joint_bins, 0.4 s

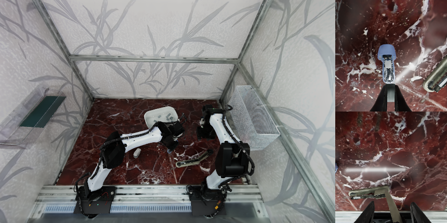R joints 0 92 75 -75 0 0, 276 -305 136, -2 0 -100, -1 -100 0, 50. L joints -58 127 106 -55 -3 -14, 258 -111 76, 16 -19 -97, -71 -71 2, 12. Camera -130 -64 901, 63 -2 -78, -1 -100 3

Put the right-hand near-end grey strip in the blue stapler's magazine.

128 128 128 128 128 128 138 127 130 121 136 128 127 20
